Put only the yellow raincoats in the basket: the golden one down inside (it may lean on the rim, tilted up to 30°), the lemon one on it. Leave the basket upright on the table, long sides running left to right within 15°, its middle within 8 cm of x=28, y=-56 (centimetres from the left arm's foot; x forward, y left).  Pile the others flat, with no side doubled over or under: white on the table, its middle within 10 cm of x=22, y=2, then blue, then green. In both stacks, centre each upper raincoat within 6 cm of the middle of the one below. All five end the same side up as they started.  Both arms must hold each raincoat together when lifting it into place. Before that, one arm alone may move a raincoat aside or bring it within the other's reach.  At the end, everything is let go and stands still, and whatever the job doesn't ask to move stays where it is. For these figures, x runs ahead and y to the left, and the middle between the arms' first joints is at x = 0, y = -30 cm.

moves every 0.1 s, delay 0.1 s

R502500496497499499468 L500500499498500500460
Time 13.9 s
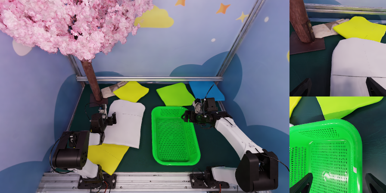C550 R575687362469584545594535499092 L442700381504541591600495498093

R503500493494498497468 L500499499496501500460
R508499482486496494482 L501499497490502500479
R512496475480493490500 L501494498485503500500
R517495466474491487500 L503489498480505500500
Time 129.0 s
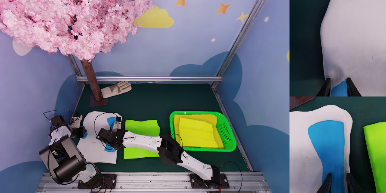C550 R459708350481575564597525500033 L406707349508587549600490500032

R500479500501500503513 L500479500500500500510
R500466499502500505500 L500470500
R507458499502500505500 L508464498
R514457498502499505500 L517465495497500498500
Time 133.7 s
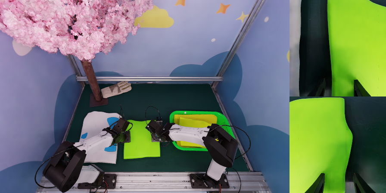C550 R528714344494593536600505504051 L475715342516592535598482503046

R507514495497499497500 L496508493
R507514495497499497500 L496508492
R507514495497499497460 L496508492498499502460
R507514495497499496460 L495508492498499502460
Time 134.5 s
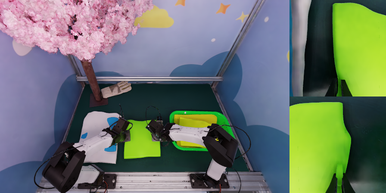C550 R529714345496592538600503503009 L474714344514591540598483505009

R503511491495498498491 L499510488494502500492
R503511491495498498491 L499510488494502500492
R503511491495498498491 L499509488494501500492
R504511491495499498491 L499509488494501500492
R504511491496498498491 L499509488494502500492
R504511491496498498491 L499509488495502500492
R504511491495498498491 L500509489495502500492
R503511491495498498491 L500509489495501500492
R503511491495498498491 L500509489495501500492
R504511491496498498491 L499509489495502500492
R504511491496499498491 L499509489495502500492
R504511491495498498491 L500509489495502500492
R503511491495498498491 L500509489495501500492
R503511491495498498491 L500509489495501500492
R504511491496499498491 L499509489495502500492
R504511491496498498491 L500509489495502500492
R503508491496498499491 L500506489495502500492
R502506491496498499491 L501503489495501499492
R499498491497499501491 L504494489497501498492
R497489491498499502491 L507486489498501496492
R494479491499499505491 L511474490498501494492
R490468493500500508491 L515464492500502492492
R486453494500500510491 L518451495500502491492
R482439499502501512491 L519441499501502490492
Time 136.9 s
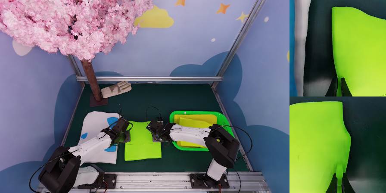C550 R530713343496594535600503504009 L476710341516591538598480506009

R473423503504500513491 L511431503502502491492
R469415504504500513491 L502426503502502492492
R458421504504500513491 L478433503502501495492
R451431504503502512491 L458443503501501497492
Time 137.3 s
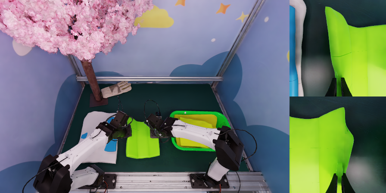C550 R523697344489593535599510505009 L480692342525589538596471505009

R437452505502503513491 L436461503
R426472505500503514491 L427471504501505500492
R420485505499503517491 L423478505503508500492
R416484506499504521491 L424480508506511500492
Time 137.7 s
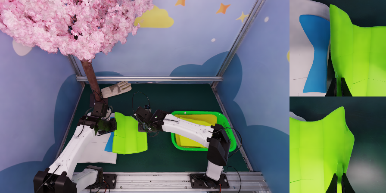C550 R505685346480591537598519505009 L461684344524590536594470513009

R411478509501504525491 L426482512507512500492
R407473511502504527491 L425483514508513501492
R411476511502504527491 L429486515509513502492
R417480511502504525491 L432491514510513503492
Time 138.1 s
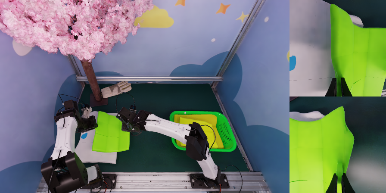C550 R480689348469589534595532504009 L434684346526591533593468515009

R435490508502504520491 L444502511509512504492
R448497507502504515491 L453510509508510505492
R467501506502503510491 L466517507508509507492
R478502508503503507491 L473520508508507510492
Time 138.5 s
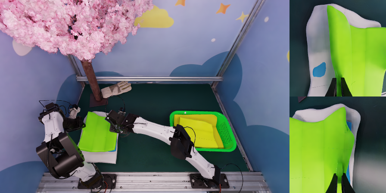C550 R459697349458585533590544501009 L412689349528590533594468508009

R487500507504502504491 L480523508507505511492
R490498506505501503491 L482525507506504512492
R491496506505501503491 L483522507505503511492
R491495505505501503491 L486520505504503510492
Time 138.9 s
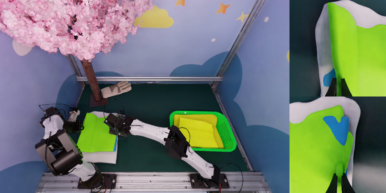C550 R459705350462586533592540499009 L408698349523591536596474504009

R491493505505500503491 L489513504503503508492
R491492505505500503491 L491507504503503507492
R491489505505500504519 L493500504503503505520
R490489505505500504519 L495497503503502504520
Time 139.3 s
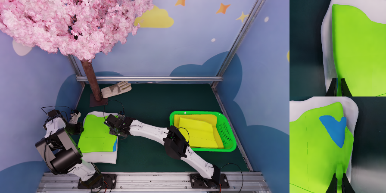C550 R459706350464587534592539499010 L405704350518591537598480504010

R491489506504500504516 L496496503502502503516
R491488505504501504500 L496495503502501502500
R491485505504501505500 L495495504503501503500
R491483504504500505500 L495495504502501502500
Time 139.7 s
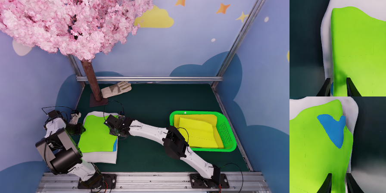C550 R459708351464587534592538499027 L405704349517592536598480502028

R491484505504501505500 L496495504502501502500
R492485503503500504500 L497495503
R494487502503500503500 L498495503
R496491500 L498495503
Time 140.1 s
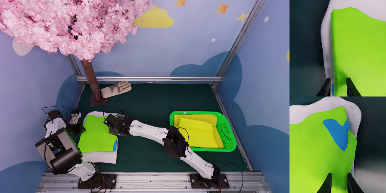C550 R458706352463585536592540500027 L405704350517591537598481501028

R498496499 L498496503
R498496499 L498497502
R498497499 L499498500
R499497499
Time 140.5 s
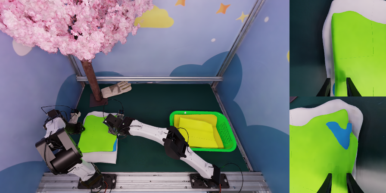C550 R457705352462584538591541500027 L405704350516591538598482501028

R499498498
R499499498
R499499498
R499498499
R500499499
hold
R500495500500500501525 L500495500500500500525
R500491499500500502525 L500491500500500500525
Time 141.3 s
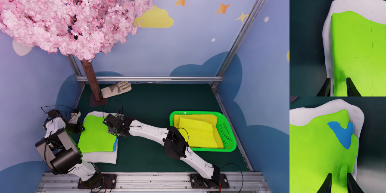C550 R457704352462584538591541501033 L405703350516591538598482501033

R501478500501500504513 L500479500500500500513
R502466500502500505500 L501470499
R508452501502500507500 L502457498
R514442502503500507500 L504450496
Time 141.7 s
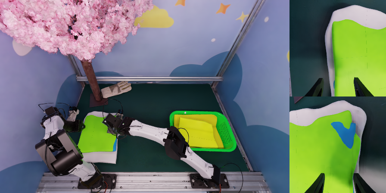C550 R456701352460583539590543501051 L403696352515591539599484501052

R532444504502500505500 L506451494497500498500
R546451507500500502500 L508456492496500497500
R566463510498500498500 L509471490495500496500
R577468516497501496500 L509482490495499495500
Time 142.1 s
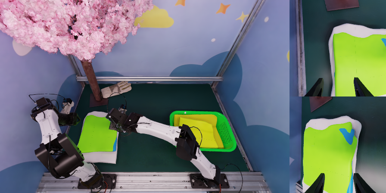C550 R464685351455580540588548504051 L402679353513590542599486500052

R578474515496501494500 L508495490495499495500
R571477511496500494500 L507501493496500496500
R553487503496498495500 L505503495497500497500
R540497498496497495500 L503503498
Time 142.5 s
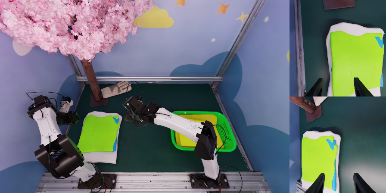C550 R485674357458581541589546501051 L404675351515591539599484501052

R525504495496498495500 L502502499
R516507495496498496500 L502502499
R512506496496499497500 L501502500
R511505497497500498500
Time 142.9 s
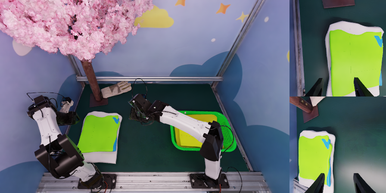C550 R491672357459582539590544502051 L404675351515591539599483501052

R511505498497500498500
R511505498497500498500
R510503498
R506500499
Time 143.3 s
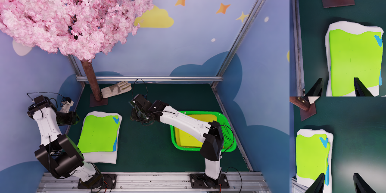C550 R492674357460584537591543501051 L404675351516591538599483501052

R503498499
hold
hold
hold
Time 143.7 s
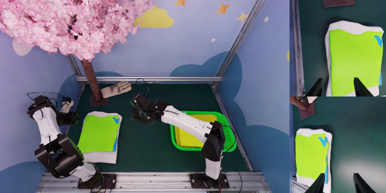C550 R494673356460584537590543501051 L404676351516591538598483501052

hold
hold
hold
hold
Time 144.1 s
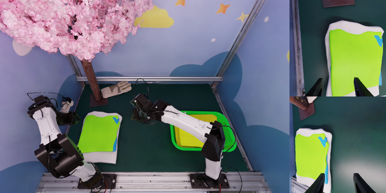C550 R494673356460584536591542501051 L404676351516591538598482501052

hold
hold
hold
hold
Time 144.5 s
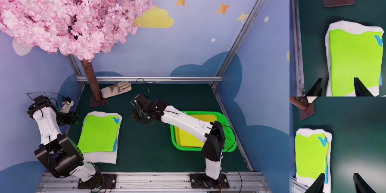C550 R494673356460584537591542501051 L404676351516591538598482501052

hold
hold
hold
hold
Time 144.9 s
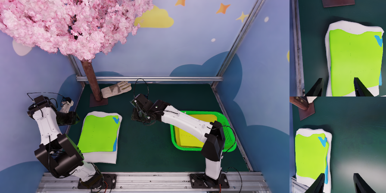C550 R494673356460584536591542501051 L404676351516591538598482501052

done
